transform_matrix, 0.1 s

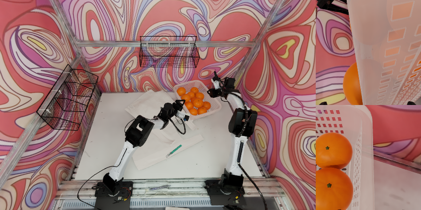R 638 -365 122, 74 23 -63, 32 -95 2, 51. L 519 -124 106, 67 -74 -10, -3 11 -99, 70. Camera -119 65 881, 63 -1 -77, -1 -100 0
right matrix: 0.596 0.318 0.737 0.638 0.215 -0.948 0.234 -0.365 0.773 0.019 -0.634 0.122; gripper: 0.051
left matrix: -0.742 -0.026 0.670 0.519 -0.668 0.111 -0.736 -0.124 -0.055 -0.994 -0.100 0.106; gripper: 0.070

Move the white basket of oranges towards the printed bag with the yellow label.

right matrix: 0.627 0.318 0.711 0.635 0.214 -0.948 0.235 -0.362 0.749 0.005 -0.662 0.102; gripper: 0.050
left matrix: -0.730 -0.025 0.683 0.521 -0.682 0.097 -0.725 -0.123 -0.048 -0.995 -0.087 0.107
